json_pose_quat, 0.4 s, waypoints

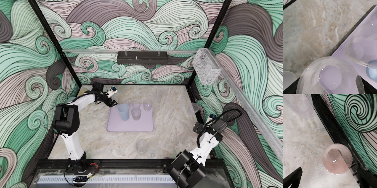R 191 -487 129, 50 -29 -82, -50 -87 1, 96. L 465 169 99, 40 -46 -79, -73 -68 3, 83. Camera -130 -64 879, 65 0 -76, 0 -100 0
{"right": {"position": [0.191, -0.487, 0.129], "rotation": [0.083, 0.922, -0.243, 0.290], "gripper": 0.096}, "left": {"position": [0.465, 0.169, 0.099], "rotation": [0.142, 0.869, -0.375, 0.290], "gripper": 0.083}}

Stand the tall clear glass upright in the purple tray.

{"right": {"position": [0.182, -0.495, 0.125], "rotation": [0.075, 0.926, -0.232, 0.288], "gripper": 0.097}, "left": {"position": [0.459, 0.166, 0.125], "rotation": [0.149, 0.850, -0.388, 0.322], "gripper": 0.072}}
